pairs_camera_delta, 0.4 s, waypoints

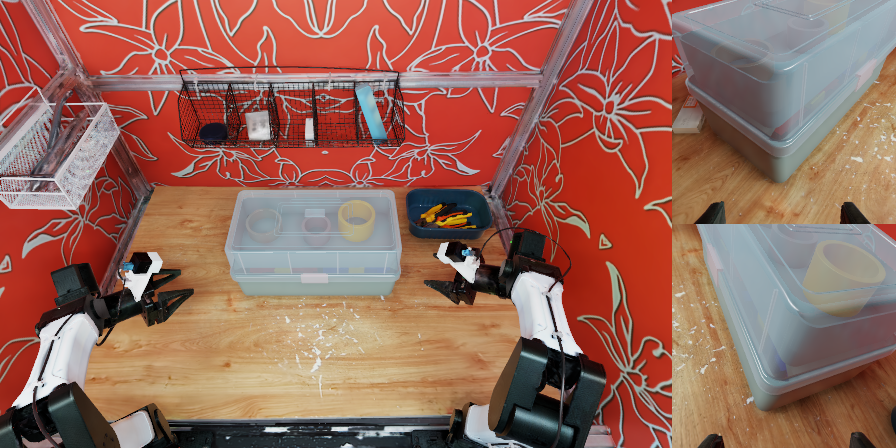R 216 100 807, -77 -10 63, 41 -83 38, 60. L -333 127 792, 72 -27 64, 65 58 -49, 60. Camera 877, -1 -64 -76

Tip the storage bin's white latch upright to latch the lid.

done
